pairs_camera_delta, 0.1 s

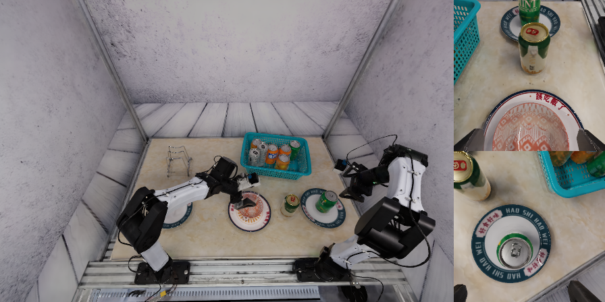R 466 135 754, -32 39 86, 49 -71 51, 88. L 103 183 798, 82 37 44, 2 74 -67, 82. Camera 875, -1 -67 -75

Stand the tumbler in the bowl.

R: position x=+0 y=+0 z=+0 rotation rx=-0.1 ry=+0.0 rz=+0.0 grip=+1 | L: position x=-1 y=+3 z=+0 rotation rx=-0.6 ry=-0.1 rz=+0.2 grip=-14
